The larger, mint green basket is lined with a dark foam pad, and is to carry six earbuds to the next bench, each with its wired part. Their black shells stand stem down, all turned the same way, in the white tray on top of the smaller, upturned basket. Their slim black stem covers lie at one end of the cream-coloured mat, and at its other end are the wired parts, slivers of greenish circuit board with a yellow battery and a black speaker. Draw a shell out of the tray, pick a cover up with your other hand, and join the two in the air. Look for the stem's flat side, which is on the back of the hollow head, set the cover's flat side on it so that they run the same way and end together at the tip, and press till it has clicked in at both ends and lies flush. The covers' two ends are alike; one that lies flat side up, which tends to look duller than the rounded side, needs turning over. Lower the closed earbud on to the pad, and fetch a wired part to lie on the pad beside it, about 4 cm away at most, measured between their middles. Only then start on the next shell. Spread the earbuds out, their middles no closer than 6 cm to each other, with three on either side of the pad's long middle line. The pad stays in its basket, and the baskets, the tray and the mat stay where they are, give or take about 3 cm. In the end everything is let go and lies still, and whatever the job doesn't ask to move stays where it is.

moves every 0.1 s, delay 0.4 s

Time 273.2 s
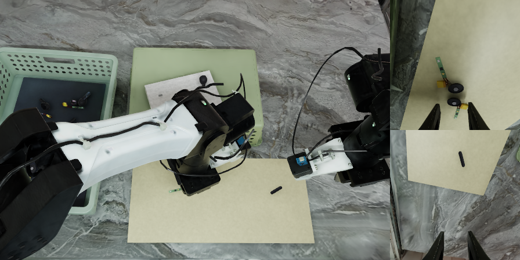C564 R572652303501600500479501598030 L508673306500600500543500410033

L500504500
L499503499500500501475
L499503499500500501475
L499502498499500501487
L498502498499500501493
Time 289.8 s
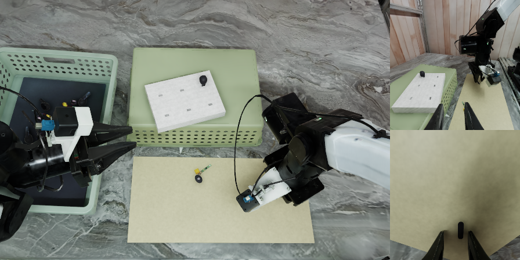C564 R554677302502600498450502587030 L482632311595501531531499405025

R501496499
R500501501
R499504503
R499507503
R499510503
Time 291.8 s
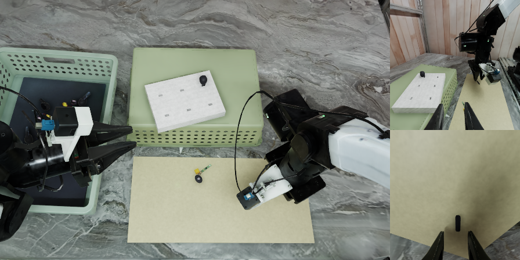C564 R553675303501600500451501587030 L482632311595501531531499405025

R501501502499499500500
R502501504
R502501505
R500499505
R500499505
R499501506
R499504505
R500506504
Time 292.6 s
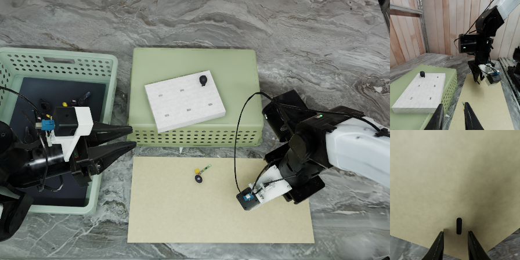C564 R554676303502600498450503587030 L482632311595501531531499405025

R500506503
R501505502
R501504503
R501504502
R501504503
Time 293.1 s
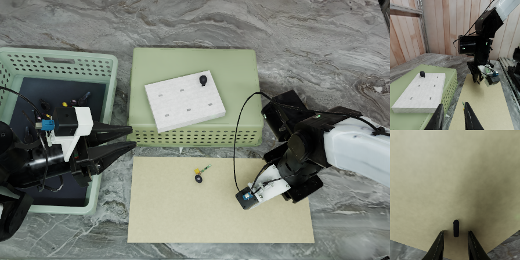C564 R553677304502600499450502587030 L482632311595501531531499405025

R501504503
R500504503
R501504502501499501476
R501504503501499501476
R502504500499499500489
R502503500
R502503500
R502503500
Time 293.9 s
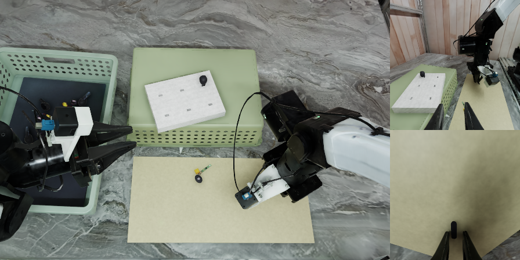C564 R553677304501600500450501586005 L482632311595501531531499405025

R502503500
R502503500
R502503500
R502503500
R502503500
R502503500
R502503500
R502503500
R500494500498501507500 L502500500500501500500
R499485500496503513500 L505499499500502500500
R492477500494504520500 L509499499500504500500
R483469501494504524500 L513499498500506500500
R471464503495504528500 L515500498499508500500
R466462504495504530500 L517499497499510500500
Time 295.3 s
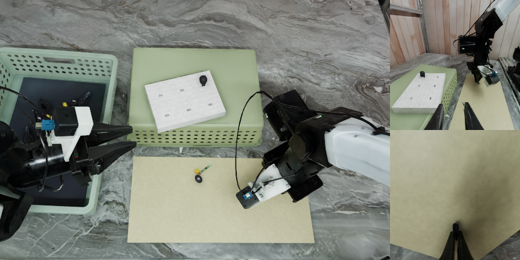C564 R553677305498600499450500587005 L482632311595501531531499405025

R465463502494504531500 L518499496499511500500
R465463502493505531500 L518499494499511500500
R464462502493505531500 L518501493499512500500
R463461503493505532500 L518501493498512500500
R464462503492506532500 L518501493499512500500
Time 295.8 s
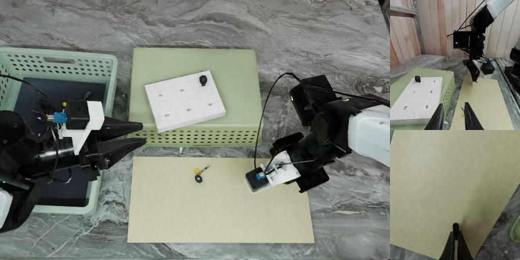C564 R548670305470595491460496591005 L487631312597500524524500403025

R465462503492507532500 L518499493499512500500
R467463504491508532500 L517500492499511500500
R467463505492508533500 L516500493499511500500
R469464507492508533500 L513502493498508501500
R470465506492508533500 L512502493498506501500
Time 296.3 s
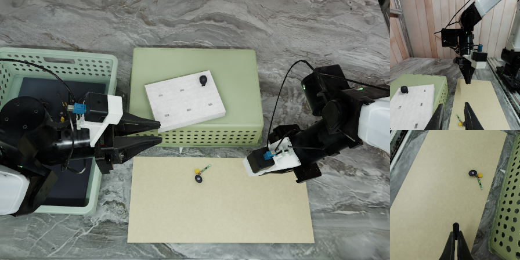C564 R537661306441580487468491594005 L494630312599500512512500401025

R471466505491508533500 L511502493498504501500
R472465505491508534500 L511503495498503501500
R472462507492507534500 L510503497498502501500
R473459508493507534500 L510504499
R474455510495506534500 L510503499
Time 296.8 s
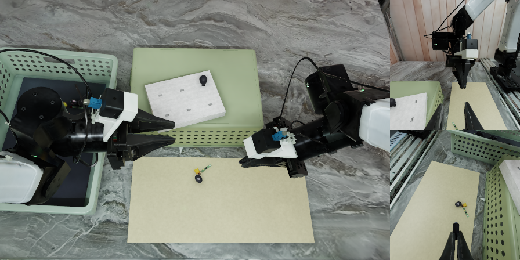C564 R528653307418556488480491598005 L499629311600499504504500400025

R475453509497505533500 L510503500
R479453511501502528500 L508503500
R481454510503501524500 L507503500
R482458507503499520500 L506503500
R483464503503499517500 L505503500
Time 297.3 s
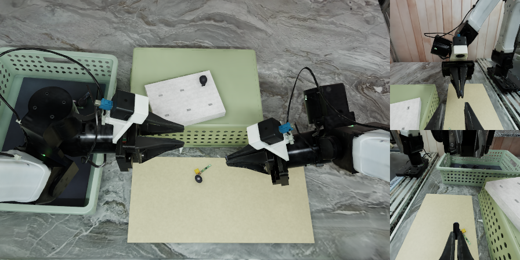C564 R520650307405529494494502600005 L502629310600500502502500400025

R485466502505498514500 L505503500
R489468502507499512500 L505503500
R491472503507499509500 L505503500
R491479502506500506500 L505503500
R491483501506500504500 L504503500
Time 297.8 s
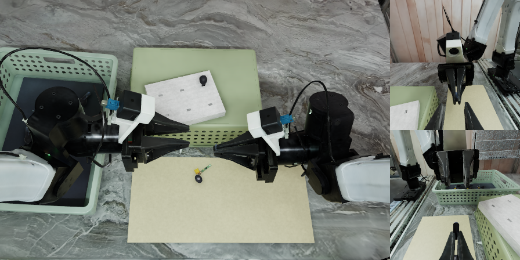C564 R514644309400508498498508600005 L504630311600500502502500400025

R494486502505500503500 L503503499
R497488503505500502500 L503502499
R498489503505500502500 L502502499
R498489503505500502500 L502502499
R498489503505500502500
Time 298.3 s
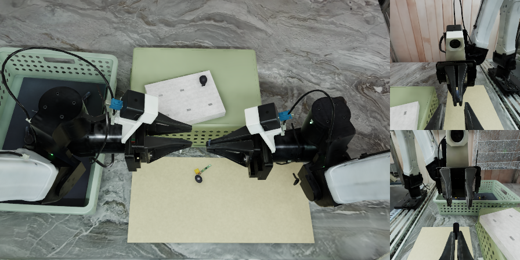C564 R511640309400503497497505600005 L505630311600500502502500400025

R498489503505500502500
R498490503504500502500
R498492502503500502500
R499494501
R500497500
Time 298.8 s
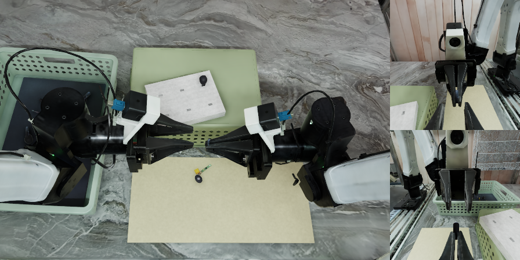C564 R511639309400503497498505600005 L506630310600500502502499400025

hold
hold
hold
hold
L505497498
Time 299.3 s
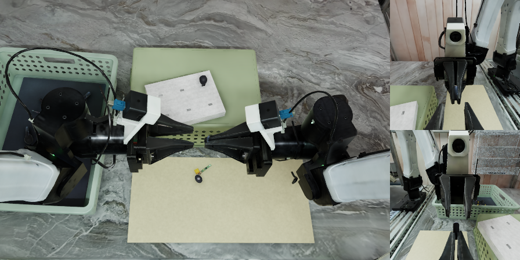C564 R510637310400501497497501600005 L506630310600501502502498400025

L509496497
L510495497
L509496499
L507497501
L506497501
L506498502
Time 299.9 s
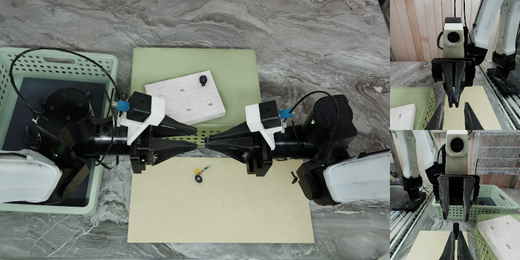C564 R510637310400501497497501600005 L508630310600501501501498400025

L507499502
L507500502
L505501501
L503501501
L502500501
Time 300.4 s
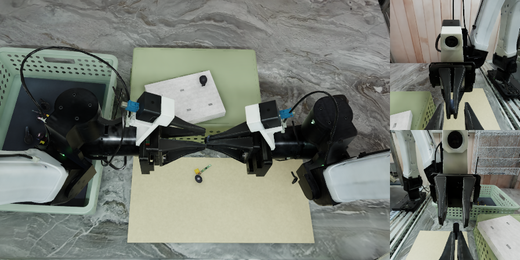C564 R510637310400501497497501600005 L511629309600500501501499400025

hold
hold
hold
L500500501500500500480
L500499501500500500480
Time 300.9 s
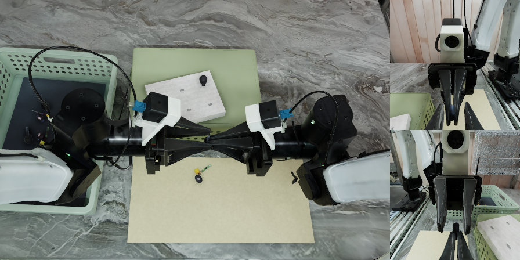C564 R510637310400501497497501600005 L513629309600501502502498400025

L500500501500500500492
hold
hold
hold
L500500500500500500506
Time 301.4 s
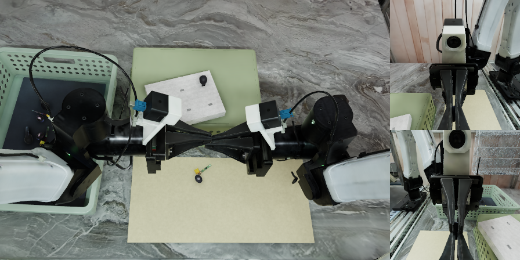C564 R510637310400501497497501600005 L513629310600501502503498400005

hold
hold
hold
R500500500500500500514
R500500500500500500514
R500500500500500500508
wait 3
R510500500 L494501499
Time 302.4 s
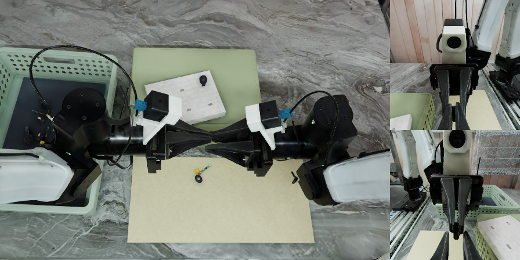C564 R510637310400501497497501600018 L513629310600501502503498400005

R520500500 L490502498
R526502498496504498512 L493507496498498506500
R527503494491507496512 L498512493495496510500
R523506489486510494507 L503515490494494514500
R522510490482513492500 L505517491494493516500
R522517492478515491500 L507521491493492518500
R523521494475517490500 L507521495493492519500
R524524494473518490500 L507518497494491519500
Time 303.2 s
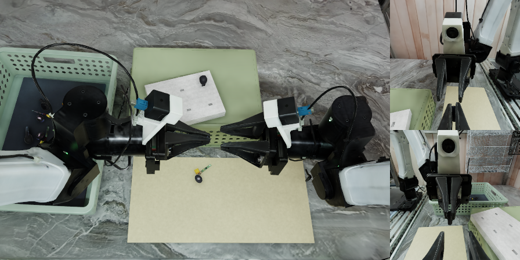C564 R517635311400502504504504600029 L513630310600505504505495400005

R524526493473518490500 L507515498495491518500
R524527492472518490500 L506515497495491518500
R524528491472518490500 L505515497495491518500
R524526491473518490500 L505513497495491518500
R525522492474519491500 L504512497495491517500
